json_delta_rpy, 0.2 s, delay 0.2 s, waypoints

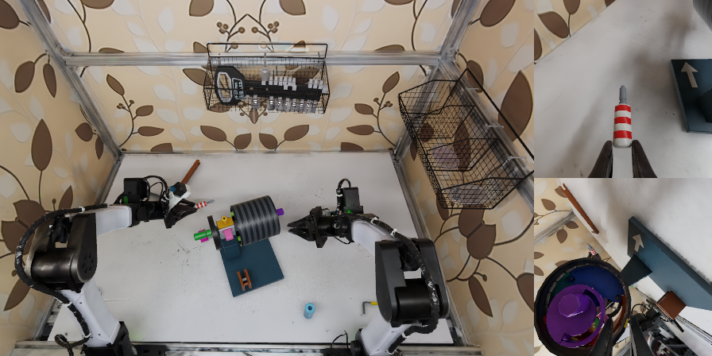R 327 -131 123, 19 89 -42, -64 -22 -74, 14. L 418 187 89, 41 -76 -50, -90 -43 -8, 15. Camera -112 -78 901, 63 3 -78, 2 -100 -2

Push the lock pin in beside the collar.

{"right": {"position": {"x": -0.5, "y": 0.0, "z": -0.7}, "grip": 0.14}, "left": {"position": {"x": -110.2, "y": 8.1, "z": 90.0}, "rotation": {"roll": 6.6, "pitch": -13.6, "yaw": -1.4}, "grip": 0.00}}
